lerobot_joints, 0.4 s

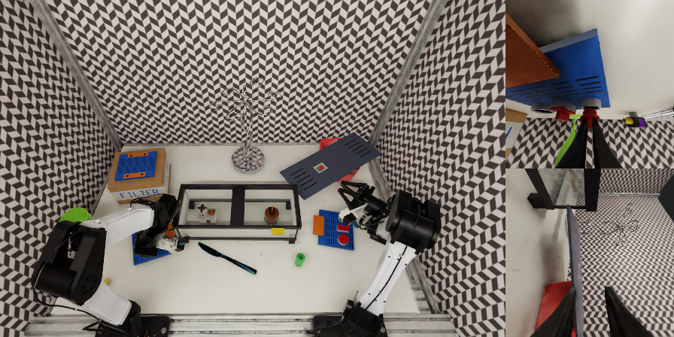R joints -30 126 47 85 -80 -85, 413 -350 123, 64 77 1, -2 1 100, 39. L joints -15 92 49 -55 -30 70, 228 328 48, -1 51 -86, -100 -4 -2, 5. Camera -119 -37 889, 63 0 -78, 0 -100 -1
{"right_j1.pos": -29.6, "right_j2.pos": 125.5, "right_j3.pos": 46.5, "right_j4.pos": 85.5, "right_j5.pos": -80.1, "right_j6.pos": -85.2, "right_grip.pos": 41, "left_j1.pos": -15.4, "left_j2.pos": 92.1, "left_j3.pos": 48.6, "left_j4.pos": -55.4, "left_j5.pos": -29.9, "left_j6.pos": 69.6, "left_grip.pos": 5}

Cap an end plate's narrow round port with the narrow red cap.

{"right_j1.pos": -29.6, "right_j2.pos": 125.5, "right_j3.pos": 46.5, "right_j4.pos": 85.5, "right_j5.pos": -80.1, "right_j6.pos": -85.2, "right_grip.pos": 41, "left_j1.pos": -15.4, "left_j2.pos": 92.1, "left_j3.pos": 47.4, "left_j4.pos": -54.1, "left_j5.pos": -29.7, "left_j6.pos": 69.8, "left_grip.pos": 0}
